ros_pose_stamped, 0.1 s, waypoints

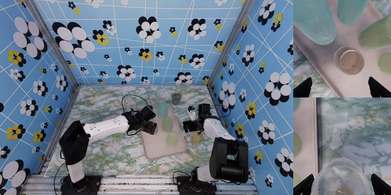R 311 -330 68, 37 8 -93, 21 -98 0, 91. L 298 -47 104, 40 -28 -87, -44 -90 9, 91. Camera -112 -50 876, 63 1 -77, 0 -100 -1
right_pose: {position: {x: 0.3106, y: -0.3299, z: 0.0675}, orientation: {x: -0.976, y: -0.101, z: -0.191, w: 0.021}}
right_gripper: {position: 0.0908}
left_pose: {position: {x: 0.2979, y: -0.0470, z: 0.1040}, orientation: {x: 0.945, y: -0.207, z: 0.234, w: 0.097}}
left_gripper: {position: 0.0910}

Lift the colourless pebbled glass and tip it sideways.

right_pose: {position: {x: 0.3138, y: -0.3289, z: 0.0630}, orientation: {x: -0.977, y: -0.098, z: -0.187, w: 0.017}}
right_gripper: {position: 0.0848}
left_pose: {position: {x: 0.3038, y: -0.0371, z: 0.1349}, orientation: {x: 0.935, y: -0.164, z: 0.249, w: 0.193}}
